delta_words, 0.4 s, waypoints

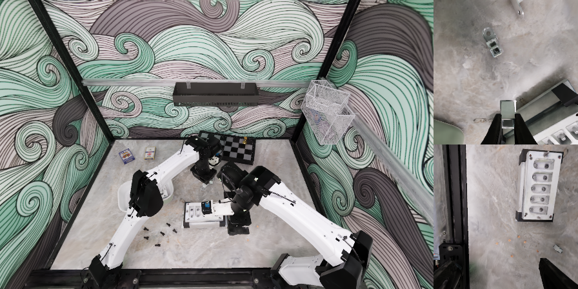R 52 639 268, -24 97 0, -7 -2 100, 90. L -44 755 491, 7 100 1, 79 -5 -61, 14. Camera 854, 1 72 69, 100 -1 0

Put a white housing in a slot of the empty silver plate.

R right 1 up 2 near 1 tipleft 1 open 1 L right 27 up 37 near 54 tipnear 5 ccw 20 tipright 6 close 14
